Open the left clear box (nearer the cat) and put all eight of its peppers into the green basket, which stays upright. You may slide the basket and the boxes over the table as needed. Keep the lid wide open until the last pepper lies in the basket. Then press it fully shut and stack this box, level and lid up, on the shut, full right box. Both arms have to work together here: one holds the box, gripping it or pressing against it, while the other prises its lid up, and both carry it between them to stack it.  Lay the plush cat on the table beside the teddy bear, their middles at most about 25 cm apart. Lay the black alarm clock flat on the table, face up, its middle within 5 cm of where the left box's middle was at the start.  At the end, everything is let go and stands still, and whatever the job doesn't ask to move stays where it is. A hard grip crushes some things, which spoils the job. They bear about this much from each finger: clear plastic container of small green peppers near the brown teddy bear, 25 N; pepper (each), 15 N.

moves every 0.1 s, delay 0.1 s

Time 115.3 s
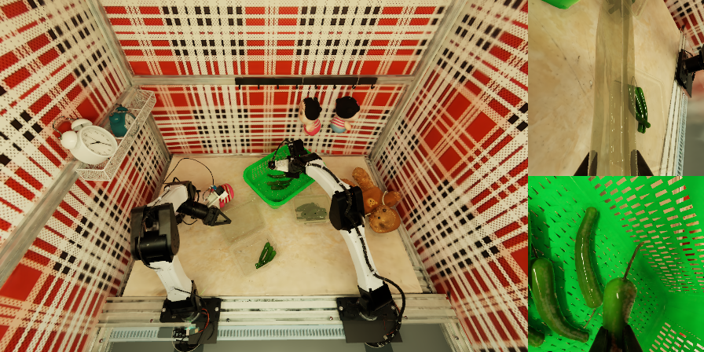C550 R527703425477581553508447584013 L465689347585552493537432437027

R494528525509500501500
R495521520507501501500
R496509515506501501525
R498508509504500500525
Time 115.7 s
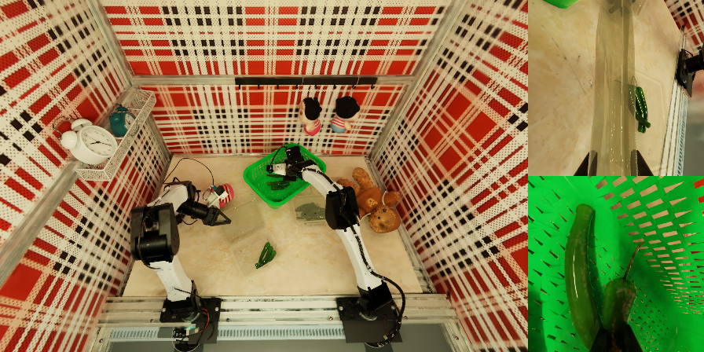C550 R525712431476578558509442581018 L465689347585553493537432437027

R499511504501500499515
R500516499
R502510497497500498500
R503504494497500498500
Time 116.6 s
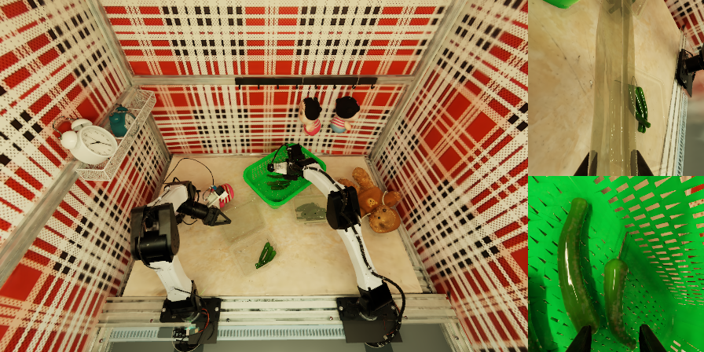C550 R527708428477581555508445583037 L465689347585553493537432437027

R480412429494493504500
R470437412490490504500
R465461404486488503500
R466478404484488502500
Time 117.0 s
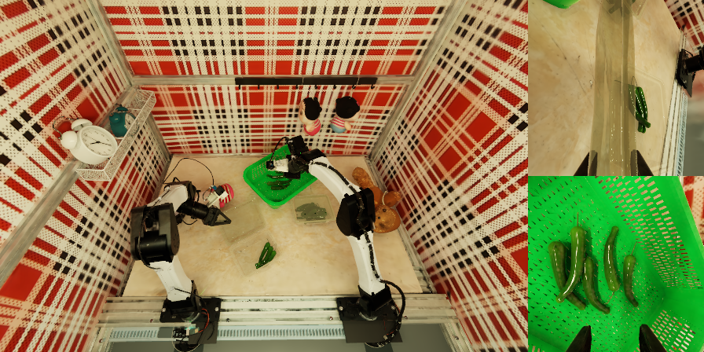C550 R522687407473585546502453588037 L465689347585553493537432437027

R469483407484488502500
R472484408485488502500
R472482408486487502500
R472483408486485501500
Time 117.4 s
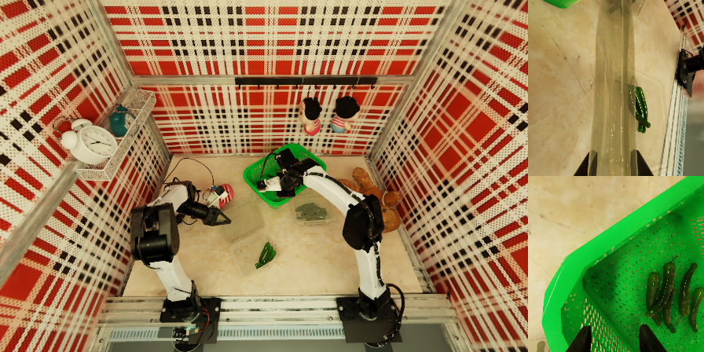C550 R512688377471593524488472595037 L465689347585553493537432437027

R472487408486484500500
R473493408486483499500
R475498408486483498500
R478498419488484498500
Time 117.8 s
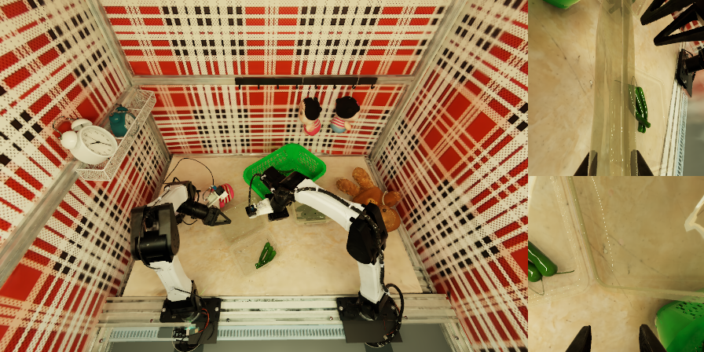C550 R502691348473596503469488594037 L465689347585553493537432437027

R481497428489486498500
R487492449493490500500
R493492464495494500500
R498491480497497501500
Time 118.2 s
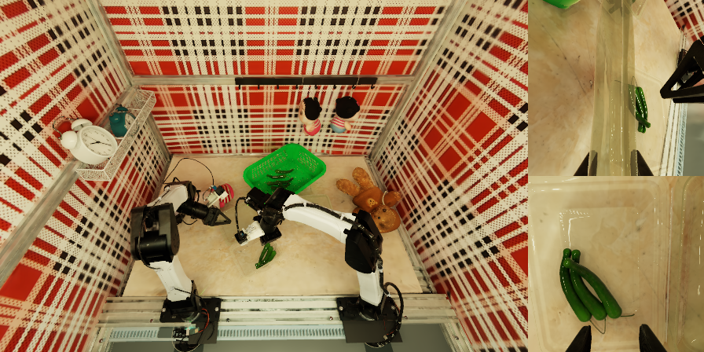C550 R495694328477597489454499589037 L465689347585553493537432437027

R500489489
R500488493
R500488494
R500488494
R500488494
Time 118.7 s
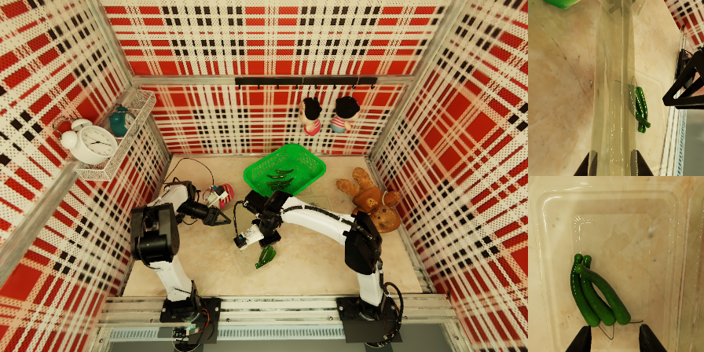C550 R495694326478597488452501588037 L465689347585553493537432437027

R500489495
R499489496
R499490497
R499494498
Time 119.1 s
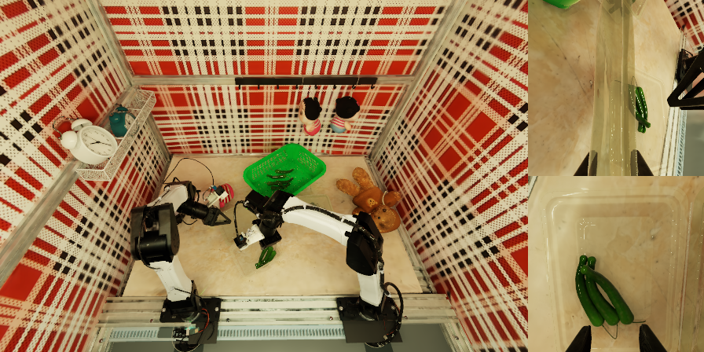C550 R495692324477596487452501588037 L465689347585553493537432437027

R500498500
hold
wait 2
R502503501501492499495
R503504500502483499495
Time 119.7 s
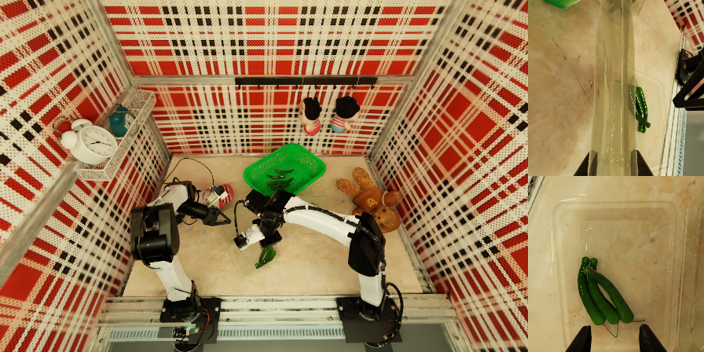C550 R495691324476596487452500588036 L465689347585553493537432437027

R504507501503473498495
R504510502503466498495
R503514504503462497495
R505520504503460495495
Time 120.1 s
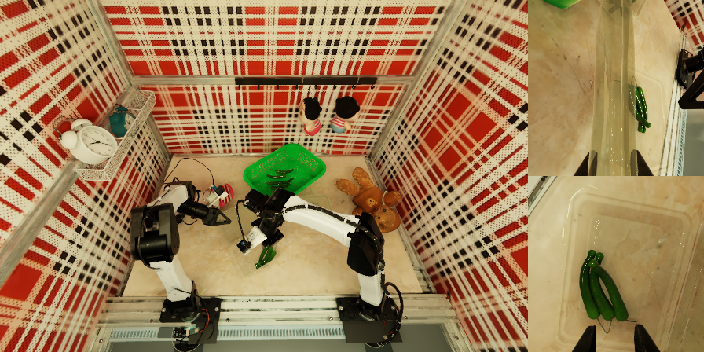C550 R496690323479597485433497574029 L465689347585553493537432437027

R505521504502464494495
R504519505503468494500
R504524504502478495500
R504530503502486495500
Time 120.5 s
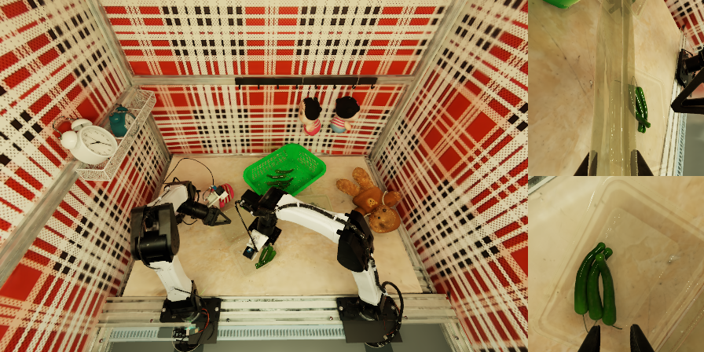C550 R496693324486597482413496549024 L465689347585553493537432437027

R504535501501492495500
R504540501500495495500
R502540502500496496500
R500540503501497496500
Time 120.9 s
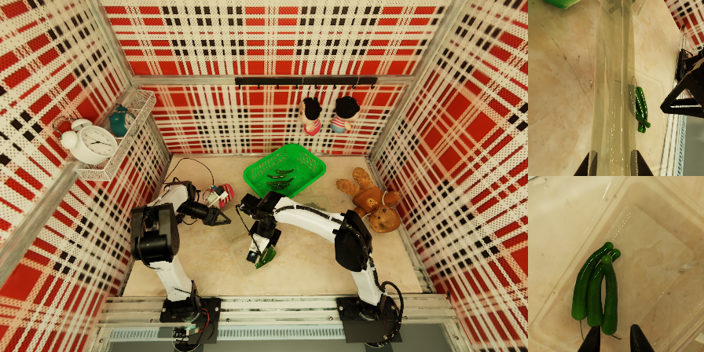C550 R497699323488597481410497543024 L465689347585553493537432437027

R500538503501497497500
R500537502501498497500
R501535502501498497500
R500533502501498496500
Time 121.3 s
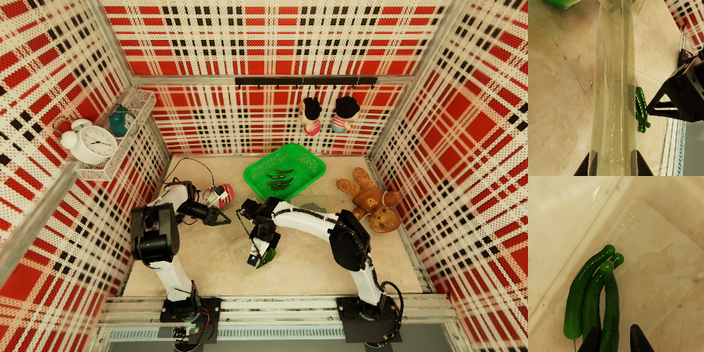C550 R497706323488597481409497542024 L465689347585553493537432437027

R501532502500498496500
R502532501500498496500
R504532501500498495500
R505530500500498495500
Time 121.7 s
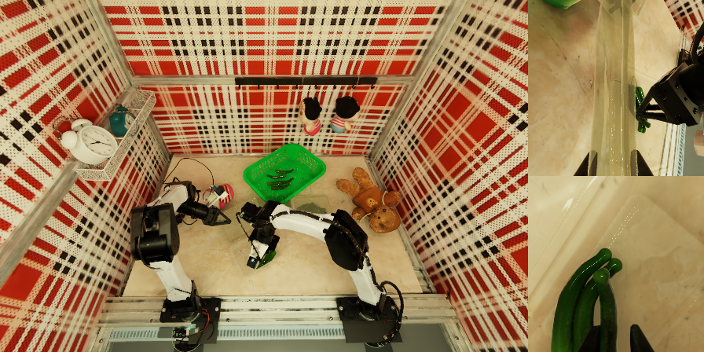C550 R496711323488597481409497542024 L465689347585553493537432437027

R504526500500498496495
R505522499500498496495
R504518500500498496495
R504517501500498496495
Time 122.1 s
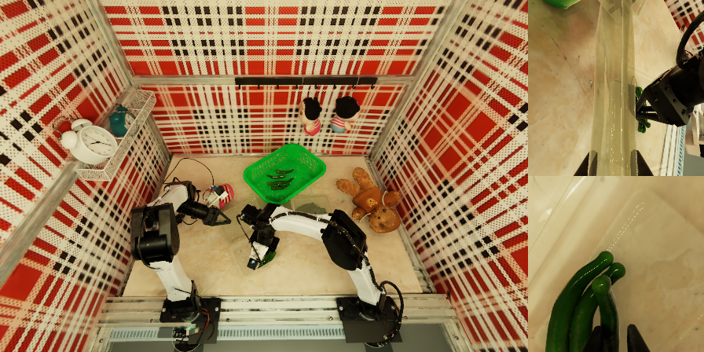C550 R496714323488597481409497542019 L465689347585553493537432437027

R505516500500498495495
R505516500500498495495
R505514500500499495495
R504512501500499496495
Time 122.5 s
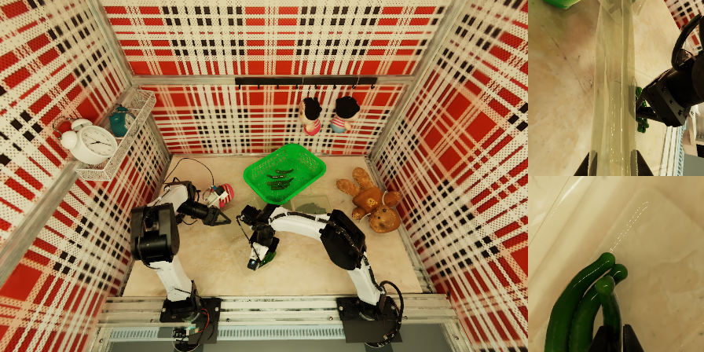C550 R496715323489598481409498541013 L465689347585553492537432437027

R504509501500499497500
R505507500500499497500
R506494500499501496500
R506481499499502496500
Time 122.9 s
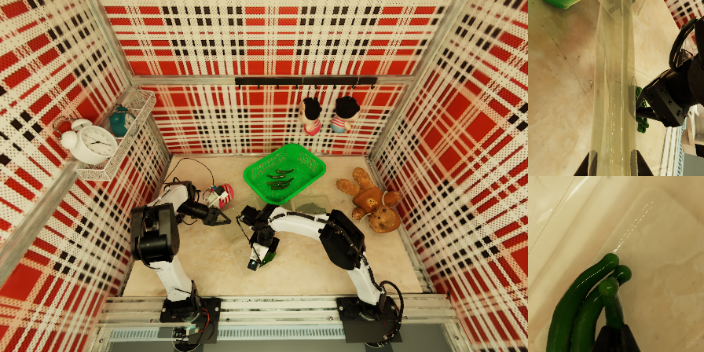C550 R497715323490598481409499540010 L465689347585553492537432437027

R505459501498507496500
R503440503498512498500
R502436504498520500500
R506439502498525501500
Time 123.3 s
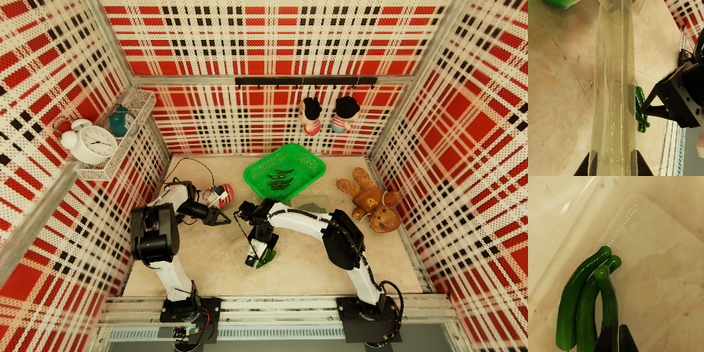C550 R495707324491598481410501544009 L465689347585553492537432437027

R510448499497525501500
R508450501498523503500
R504459503499517505500
R503467502500511505500
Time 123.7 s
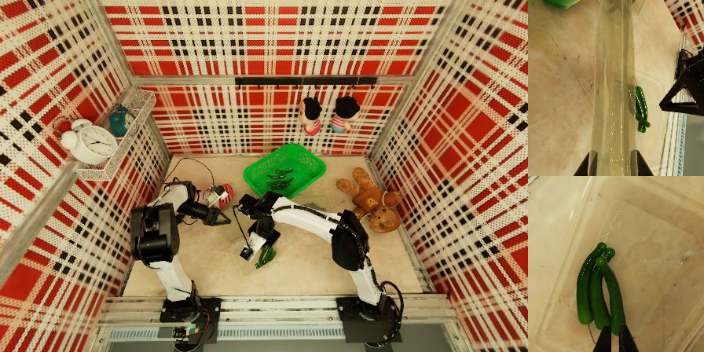C550 R496698324490598481420503560009 L465689347585553492537432437027

R502473501499507505500
R501475500500505505500
R501475501500505505500
R500475501500504506500
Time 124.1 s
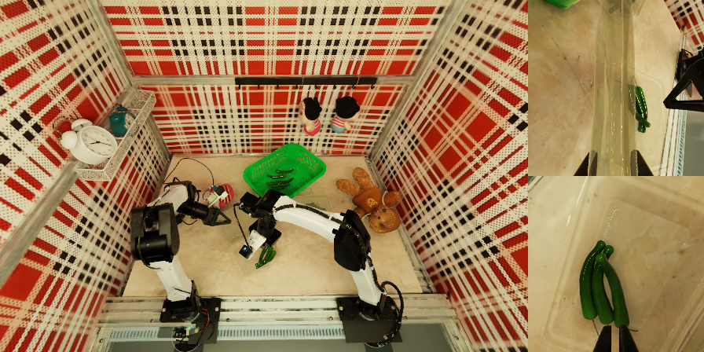C550 R497697324489598482423504564009 L465689347585553492537432437027

R500477501500503505500
R499483501500502504500
R499493499
R500502499
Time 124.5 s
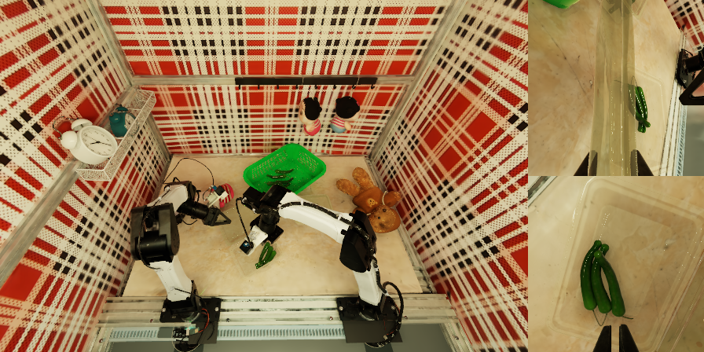C550 R497690325484597483425499567009 L465689347585553492537432437027

R501504499
R501504500
R500505500
R501504500
R501504500
R500504500
R500504500
R500504500
R500504500
R498504500499508500529
R496504500498516500529
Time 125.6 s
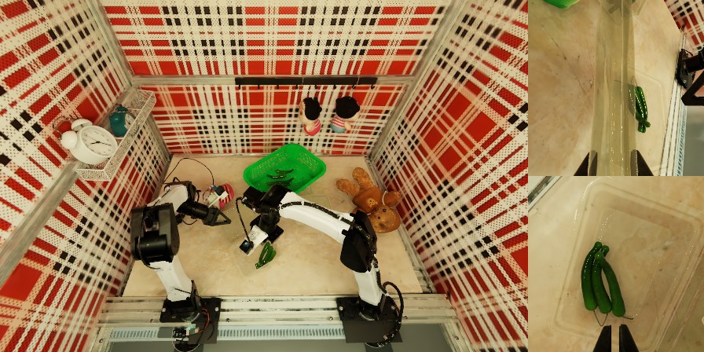C550 R497689324483597482426500567015 L465689347585553492537432437027

R496504498498522501516
R494500497499526503500
R494495497500522505500
R492488499502518506500
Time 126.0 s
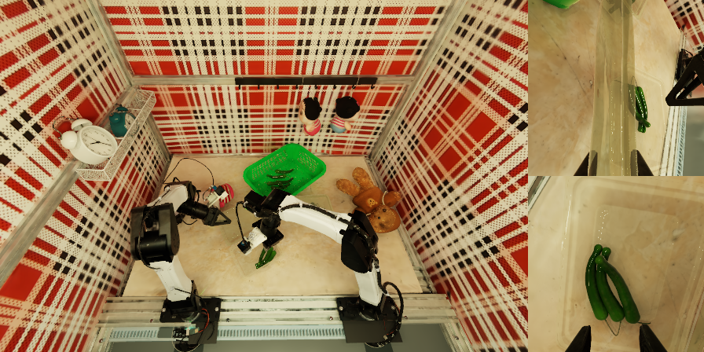C550 R498695323484597482441506580037 L465689347585553492537432437027

R490485500503511507500
R490487500503506506500
R492489499502503505500
R493490498502501504500
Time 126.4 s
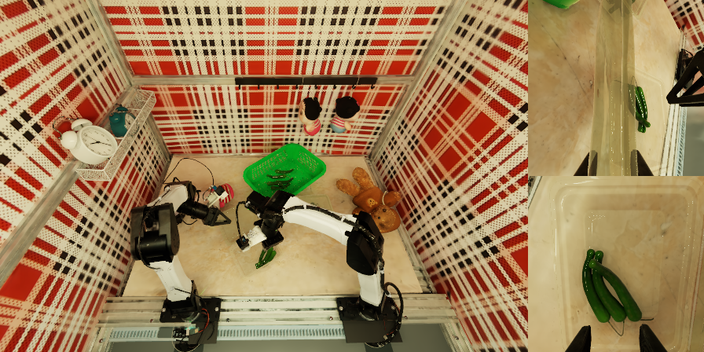C550 R497694324480597485451504587037 L465689347585553492537432437027

R494490497502500504500
R494490497502500504500
R495491498502499503500
R497493499
